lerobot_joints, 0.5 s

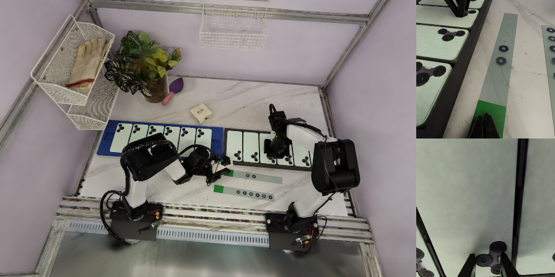R joints 12 98 59 -51 1 17, 279 -240 29, 0 -1 -100, -8 -100 1, 23. L joints -50 110 28 50 25 16, 196 -46 14, 16 -86 -48, -98 -17 -1, 2. Camera -158 34 919, 49 1 -87, 7 -100 2
{"right_j1.pos": 12.3, "right_j2.pos": 98.4, "right_j3.pos": 59.2, "right_j4.pos": -50.6, "right_j5.pos": 1.2, "right_j6.pos": 17.4, "right_grip.pos": 25, "left_j1.pos": -50.3, "left_j2.pos": 110.1, "left_j3.pos": 27.7, "left_j4.pos": 50.0, "left_j5.pos": 25.5, "left_j6.pos": 16.3, "left_grip.pos": 2}

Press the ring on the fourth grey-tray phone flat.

{"right_j1.pos": 13.8, "right_j2.pos": 95.2, "right_j3.pos": 62.6, "right_j4.pos": -57.6, "right_j5.pos": 0.6, "right_j6.pos": 18.5, "right_grip.pos": 43, "left_j1.pos": -50.2, "left_j2.pos": 110.5, "left_j3.pos": 27.8, "left_j4.pos": 48.5, "left_j5.pos": 25.4, "left_j6.pos": 16.5, "left_grip.pos": 2}
